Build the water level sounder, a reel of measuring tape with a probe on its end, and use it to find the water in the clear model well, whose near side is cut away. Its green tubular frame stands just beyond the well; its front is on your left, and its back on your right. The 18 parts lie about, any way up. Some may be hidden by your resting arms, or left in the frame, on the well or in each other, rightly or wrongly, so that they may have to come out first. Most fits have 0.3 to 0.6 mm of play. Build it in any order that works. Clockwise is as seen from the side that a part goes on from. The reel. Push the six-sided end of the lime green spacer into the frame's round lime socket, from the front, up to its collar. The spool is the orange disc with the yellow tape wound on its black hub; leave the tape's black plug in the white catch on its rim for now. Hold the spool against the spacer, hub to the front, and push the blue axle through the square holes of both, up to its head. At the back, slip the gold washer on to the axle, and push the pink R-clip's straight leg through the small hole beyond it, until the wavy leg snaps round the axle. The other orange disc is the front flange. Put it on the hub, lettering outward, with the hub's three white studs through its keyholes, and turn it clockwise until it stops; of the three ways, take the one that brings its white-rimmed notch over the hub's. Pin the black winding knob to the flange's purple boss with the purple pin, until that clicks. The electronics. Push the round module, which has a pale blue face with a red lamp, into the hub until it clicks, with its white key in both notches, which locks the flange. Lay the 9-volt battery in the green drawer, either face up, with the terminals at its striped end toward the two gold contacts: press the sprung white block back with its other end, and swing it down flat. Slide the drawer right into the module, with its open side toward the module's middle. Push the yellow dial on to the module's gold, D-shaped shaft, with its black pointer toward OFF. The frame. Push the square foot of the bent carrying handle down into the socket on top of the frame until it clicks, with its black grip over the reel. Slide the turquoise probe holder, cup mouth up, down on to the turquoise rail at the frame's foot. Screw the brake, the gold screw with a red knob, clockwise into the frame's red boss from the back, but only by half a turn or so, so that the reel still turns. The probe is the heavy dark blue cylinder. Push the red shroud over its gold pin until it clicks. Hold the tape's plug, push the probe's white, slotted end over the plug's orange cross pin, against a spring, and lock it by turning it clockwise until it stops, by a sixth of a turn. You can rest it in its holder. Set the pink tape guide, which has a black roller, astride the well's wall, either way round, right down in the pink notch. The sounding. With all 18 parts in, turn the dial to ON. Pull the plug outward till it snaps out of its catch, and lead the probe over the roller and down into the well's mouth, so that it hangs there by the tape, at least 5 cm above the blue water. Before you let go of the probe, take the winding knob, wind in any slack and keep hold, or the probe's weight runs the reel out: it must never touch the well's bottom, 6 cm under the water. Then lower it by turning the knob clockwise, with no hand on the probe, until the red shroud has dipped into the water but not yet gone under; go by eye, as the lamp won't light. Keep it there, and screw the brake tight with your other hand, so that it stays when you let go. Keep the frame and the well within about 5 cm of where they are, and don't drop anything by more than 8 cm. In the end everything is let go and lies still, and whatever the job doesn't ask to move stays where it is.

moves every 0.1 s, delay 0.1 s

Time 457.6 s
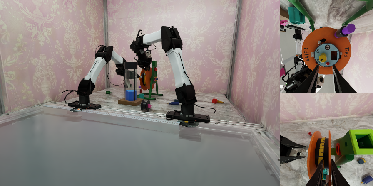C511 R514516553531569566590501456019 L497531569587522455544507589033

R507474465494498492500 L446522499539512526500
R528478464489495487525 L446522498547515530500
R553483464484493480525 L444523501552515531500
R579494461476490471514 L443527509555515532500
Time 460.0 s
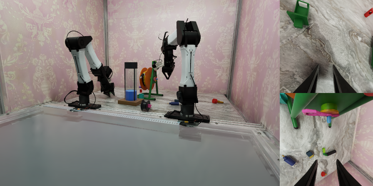C511 R551529540512590542541457580044 L445566562526579556596473493033

R517519477485502495500 L488503501500495504500
R514519477485501495500 L488502501500496504500
R510517478486501496500 L489502501500496504500
R506513480488500497500 L491502500500497504500
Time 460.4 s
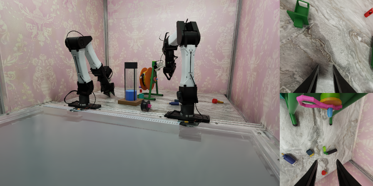C511 R554531539514591539542459581044 L445566561526579556596473493033

R504508483491500498500 L492502501500497504500
R503505487494500499500 L493502501500497503500
R502503492496500499500 L495502501500498502500
R501501495 L496502500
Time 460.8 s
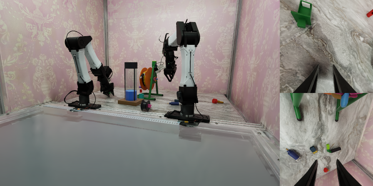C511 R555533535515594532541465584044 L444566562524579556597475495033

R500500498 L498502500
L498502500
L499502500
hold
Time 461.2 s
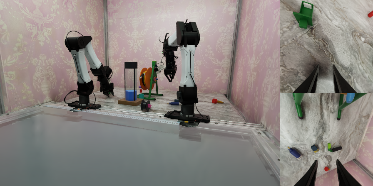C511 R555533534516594530541466585044 L444566562522580556597476496033

hold
R504506495496497500500 L500493500
R509513489491493499500 L500484499
R516523479483489498500 L492478505507499503500
R520532471476485498500 L487472513516499505500
R521539463471481499500 L484470523525500507500
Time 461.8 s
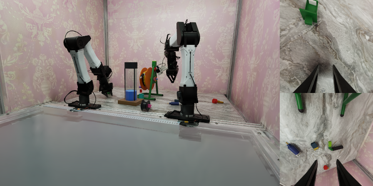C511 R559536532517596524536472589044 L440566560517582555598480499033

R520542458468479499500 L483472528530501509500
R519544455469479500500 L484472535534502509500
R518546455469479500500 L486467541538503509500
R513542465478484501500 L489466543537504508500
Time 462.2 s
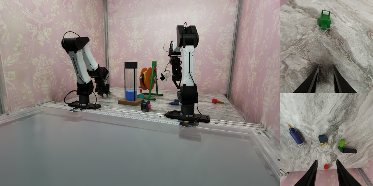C511 R567547523518598501520496598044 L431567561506574567600492499033

R508536474485489501500 L493466542535504507500
R503523484492494501500 L496467541532504505500
R500513491496496501500 L497468538530504505500
R500507493497498501500 L502471537525505502500
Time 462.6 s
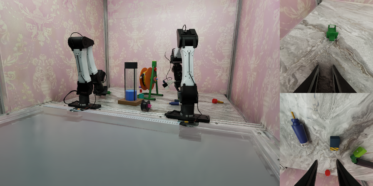C511 R570557518518598490510508599044 L426567568500559580600501499033

R499506490496499501500 L506474536520505501500
R499506488495499501500 L509475528516505500500
R499506488495499501500 L511475522513506500500
R499505489495500501500 L511475517511506499500
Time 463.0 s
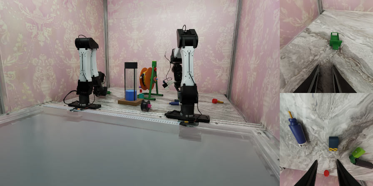C511 R570557518518598490509508599044 L424567574498552586600504500033

R500503492497500500500 L511476515511505499500
R500502494 L511476515511505498500
R500501495 L511476515511505498500
R500500498 L511476515511505498500
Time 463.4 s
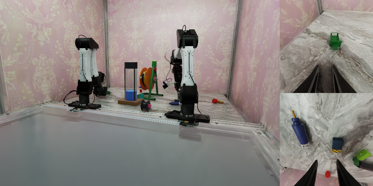C511 R570558516518598488509511599044 L424567575498551586600505499033

L509477514510504498500
L507481511508503498500
L504487507506501499500
L502491504504501499500
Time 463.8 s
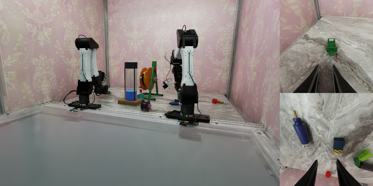C511 R570558515518598487509511599044 L426563578502546589600504496033

L501494502
L499497501
hold
hold
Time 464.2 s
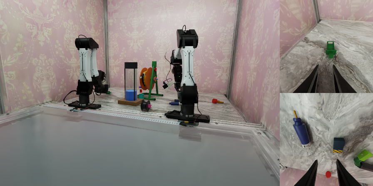C511 R570558515518598487509511599044 L427561578503543590600504495033

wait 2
R496501507503499502500 L504501503500501499500
R492503513505498503500 L509502506500502498500
R493503513505498503500 L508502507
R492504516507498504500 L508506507499502498500
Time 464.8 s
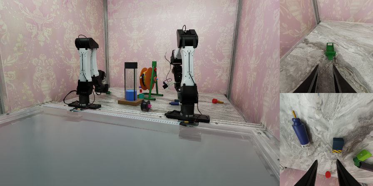C511 R570558516518598488509510599044 L427560580504542591600503494033

R491504517507498504500 L509508505498502498500
R490505517507498504500 L509509505498502498500
R490505516507498504500 L509508505498502497500
R491504513505498503500 L506507503498501498500
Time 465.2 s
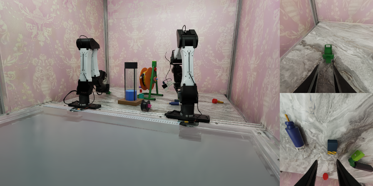C511 R569559519516599493508505600044 L429560582506541591600503492033

R493506510504498503500 L505508503
R495508508503498502500 L504509503
R495511507503498502500 L503510505
R496510507503498502500 L503509504
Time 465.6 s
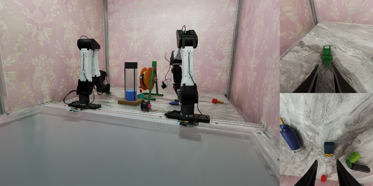C511 R568560521514599496507503600044 L430561584507541591600502492033

R496507507503499502500 L503507502
R496504507503499502500 L502507500
R496502506503499502500 L501508499
R496502505502499502500 L502508499
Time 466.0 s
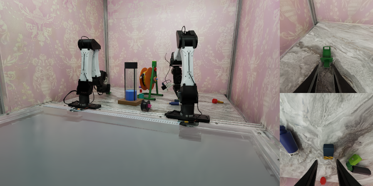C511 R568562521514599496507503600044 L430561585507541591600502492033

R496502504 L501508499
R497502504 L501506499
R498501503 L501503499
R499501501
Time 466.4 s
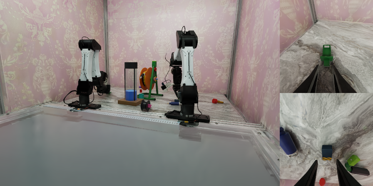C511 R567562522513599498506501600044 L430563584507543590600501492033

hold
hold
hold
hold
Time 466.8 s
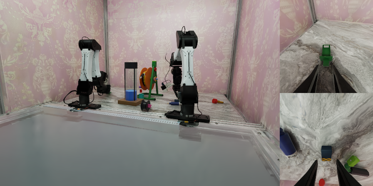C511 R567563523512599498506501600044 L431563584507543590600501492033

hold
R501503500 L501502503
R501506499500501499500 L501504505
R502509499 L501504507
R502510500 L501503507
R503509501501502499500 L501502507501501499500
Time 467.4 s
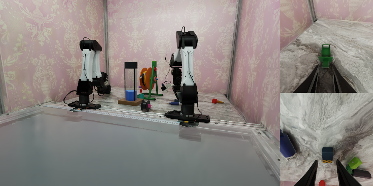C511 R567565522512599497506502600044 L431564586507543590600501492033

R504508502502503499500 L501502508
R504506502502503499500 L500502506
R503504502501502499500 L499500504
R503501503 L498499501
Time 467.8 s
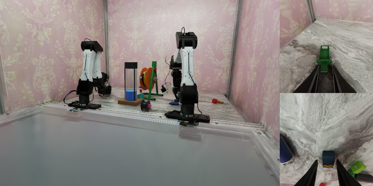C511 R567567522512599498506501600044 L432565588509543590600500490033

R503500502 L498499500
R503500501 L497500500
R503499502 L497500500
R502499501 L497500500
R502499501 L498500500
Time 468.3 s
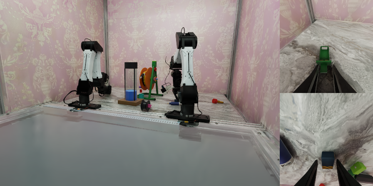C511 R567567522512599498506501600044 L432565588509542590600500490033

R502499501
R502499501
hold
hold
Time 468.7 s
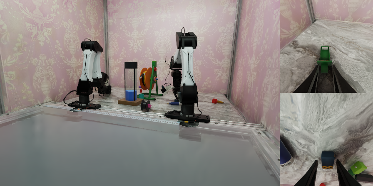C511 R567567522513599498507501600044 L432565588509542590600500490033

hold
R500499501501500500460 L499500499499500500467
R500499501501500500460 L499500499499500500467
R500499501501500500476 L500500499499500500486
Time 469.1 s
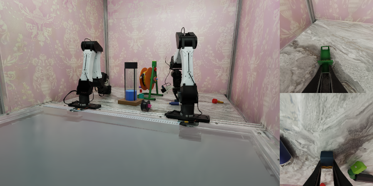C511 R567567522513599498507501600025 L432565588509542590600500491015

R500499501500500500476 L500500499499500500486
R500500501500500500476 L500500499499500500486
hold
hold
hold
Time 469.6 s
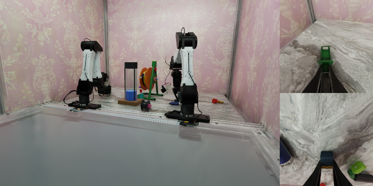C511 R567567522513599498507501600025 L432565588509543590600500491015

hold
hold
R500490500 L500489500
R500480500 L500478500
R495462500503505501490 L505459493503503504490
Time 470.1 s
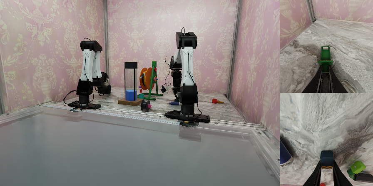C511 R567567522513599498507501600025 L432563588509543590600500491015

R490447499506509503490 L510448487505507508490
R475435496514522508490 L519450473507513516490
R462430495520533513490 L525460461507518522490
R451433490522541520490 L528471453506521527490
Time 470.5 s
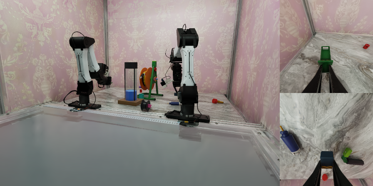C511 R563551524510599508523490597025 L437539583516530594598509481015

R449439488522545525490 L525474452507521530490
R451447485519548531490 L525471454509521531490
R452452484517548535490 L525472454509520532490
R453456485515547539490 L525475456508520533490
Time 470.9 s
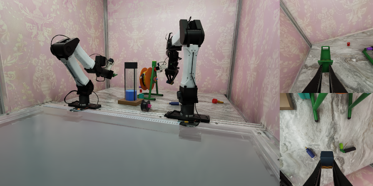C511 R550534520498596527558480579025 L445525569530521593588532465015

R453457488514546542490 L525471458509519533490
R453456492512544545490 L525463460511519532490
R454455495511542548490 L525461460512519531490
R454453499509539552490 L523462461512518531490
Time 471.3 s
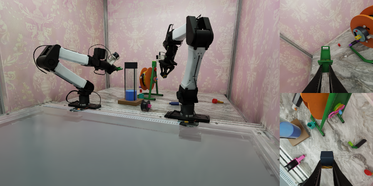C511 R537522514481588543590499544025 L455511554546518587566558452015

R454452500508536554490 L522462461513518531490
R452448502505532557490 L522462462514517531490
R451443504504529559490 L522461462515517530490
R450439505501524561490 L522460464516517530490
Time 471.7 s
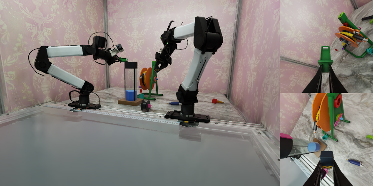C511 R525513511461574556591540511025 L465495539562519576536579451015

R450435505500521563490 L522461465517516530490
R451430504497516563490 L521463468517515529490
R451425503497512563490 L520465469517514528490
R451419501495506564490 L515474478514510524490
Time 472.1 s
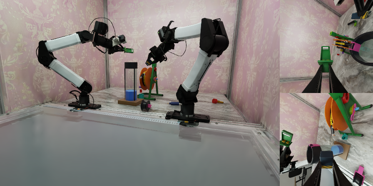C511 R511502510442553562559580487025 L473479525574524563504592460015

R450415497494502564490 L511482484512507520490
R453416499493498561490 L504495494508502514490
R454419502494495556490 L500500499505500509490
R466439512498495541490 L500502502503499505490
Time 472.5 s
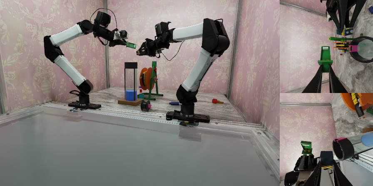C511 R496487510425526561510595472025 L477473519575530558485594470015

R477453518504496528490 L501499502502499502490
R490457511509497519490 L502497502
R496455503512498514490 L503496502
R500453497514498512490 L503496502
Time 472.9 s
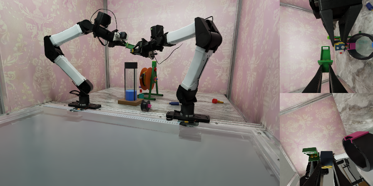C511 R487485516420517558492592461025 L476474519574532559481594472015

R501455496514498511490 L503496501
R501457496514498510490 L502497501
R502458496514499509490 L501497500
R502462496513499508490 L501497500
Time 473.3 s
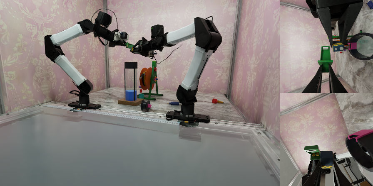C511 R487483516419514558489592462025 L477474520573532560481594472015

R502467496511499507490 L501497500
R502474497509500505490 L501497499
R502484499506500503490 L501498499
R501493500503500501490
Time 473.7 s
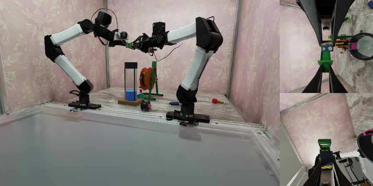C511 R487475515418504558483594470025 L477473520573532560482594472015

hold
R500503500
R500503500
R500503500
R500503500
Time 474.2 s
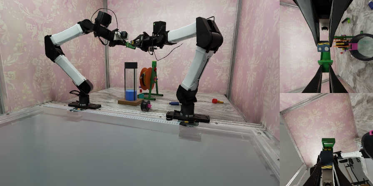C511 R487473515418501558482594472025 L477473520574531560482594472015

R500503501
R500503500
R500503500
R500503501
R500503500
R498503502496499499490
R496504503493499498490
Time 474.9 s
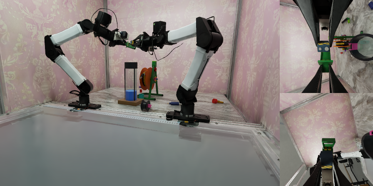C511 R487473515418502558482595473025 L477473520574531560482594472015

R494504504490498498490
R493506506488497498490
R492511506486497497490
R492515506485497497490
